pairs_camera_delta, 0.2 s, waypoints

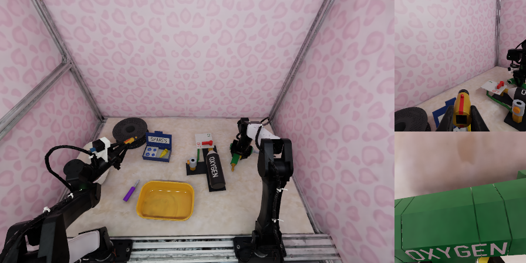R 223 138 960, -10 65 76, 92 35 -18, 45. L -293 52 699, 62 -65 43, 78 54 -31, 20. Camera 828, 3 -66 -75

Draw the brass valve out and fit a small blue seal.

R: position x=+0 y=+28 z=-13 rotation rx=-7.3 ry=+0.3 rz=-0.6 grip=+13 | L: position x=+0 y=+0 z=+0 grip=-20
